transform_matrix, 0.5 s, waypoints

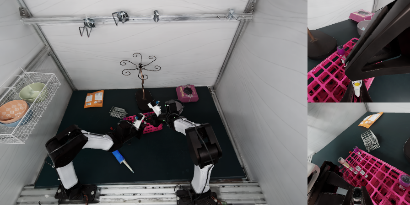R 383 -29 126, 19 91 -37, 81 -35 -46, 14. L 367 -15 84, 72 -58 -39, -62 -78 1, 11. Camera -112 -110 876, 64 5 -77, 6 -100 -1
right matrix: 0.552 0.813 0.185 0.383 0.216 -0.354 0.910 -0.029 0.805 -0.462 -0.371 0.126; gripper: 0.014
left matrix: 0.315 -0.622 0.716 0.367 -0.237 -0.783 -0.576 -0.015 0.919 0.012 -0.394 0.084; gripper: 0.011

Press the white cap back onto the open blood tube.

right matrix: 0.592 0.789 0.165 0.373 0.232 -0.363 0.902 -0.030 0.772 -0.496 -0.398 0.109; gripper: 0.000
left matrix: 0.314 -0.622 0.717 0.367 -0.236 -0.783 -0.576 -0.015 0.920 0.012 -0.392 0.083; gripper: 0.000
